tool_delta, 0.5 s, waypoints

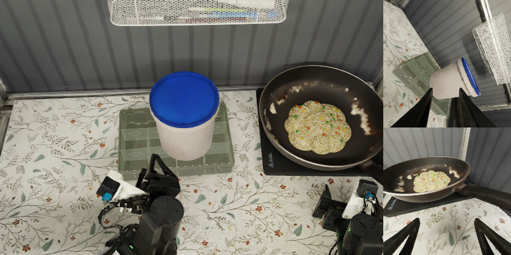R 345 818 368, 24 30 92, 96 3 -26, 94. L -98 725 394, -18 14 97, 51 -83 22, 48. Camera 921, -1 83 56, 100 1 0

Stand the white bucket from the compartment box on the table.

L418578503491520443499
